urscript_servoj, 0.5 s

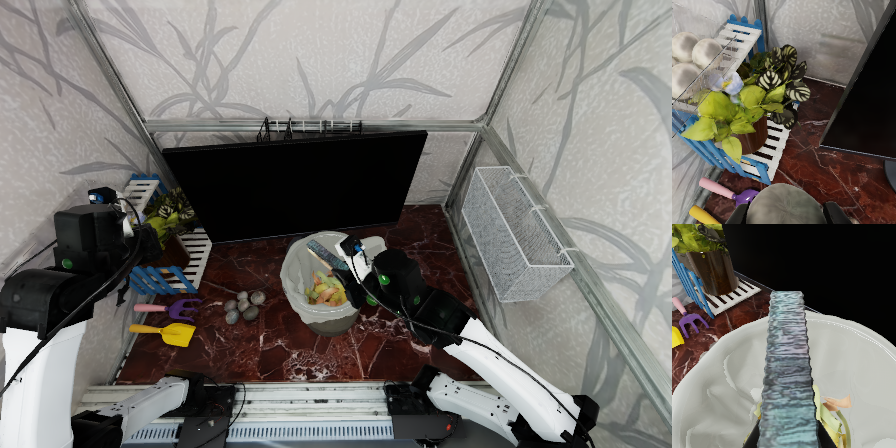R joints 47 52 63 -35 -1 0, 211 -79 340, 62 66 -41, 73 -68 0, 23. L joints -9 62 102 -76 -24 -17, 236 336 436, 80 29 -53, 34 -94 1, 39. Camera -122 -65 894, 65 -1 -76, -1 -100 0
servoj([0.8201, 0.9150, 1.0938, -0.6129, -0.0094, 0.0012]) # right
rq_move(193) # right
servoj([-0.1561, 1.0844, 1.7820, -1.3249, -0.4117, -0.2978]) # left
rq_move(148) # left

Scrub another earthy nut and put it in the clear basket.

servoj([0.8211, 0.9001, 1.0627, -0.5805, -0.0107, 0.0064]) # right
rq_move(255) # right
servoj([0.4228, 1.3455, 1.9207, -1.3074, -0.4927, -0.4112]) # left
rq_move(255) # left
